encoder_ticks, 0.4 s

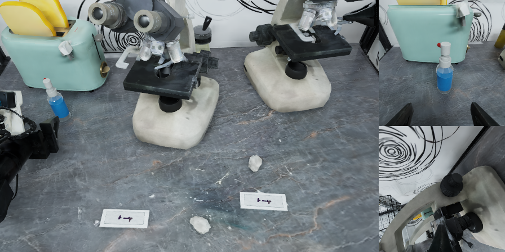R joints -24 148 152 -61 -57 39, 586 -395 196, 61 66 -45, -32 -31 -89, 0. L joints 8 105 18 74 12 3, 393 327 76, 97 -7 -23, -7 -100 1, 72. Camera -59 3 553, 66 -1 -75, -4 -100 -2
1779,3737,3778,1353,1397,2491,0,2144,3246,2252,2887,2187,2085,72

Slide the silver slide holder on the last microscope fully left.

1771,3738,3794,1341,1420,2485,0,2144,3246,2252,2887,2187,2085,72
